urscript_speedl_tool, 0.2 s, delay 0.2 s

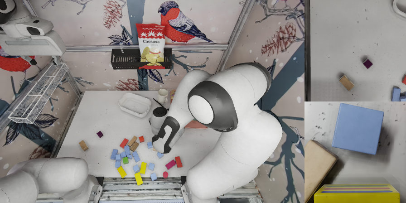R 39 821 388, 1 100 -2, -42 2 91, 76. L -414 302 456, 0 100 -3, 100 0 -1, 78. Camera 881, 0 76 65, 100 0 0

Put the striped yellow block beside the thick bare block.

speedl(in_tool([0.001, -0.001, -0.003, 0.00, 0.02, -0.02]), a=5) # right
rq_move(7) # right
speedl(in_tool([0.000, 0.000, 0.000, 0.00, 0.00, 0.00]), a=5) # left
rq_move(0) # left
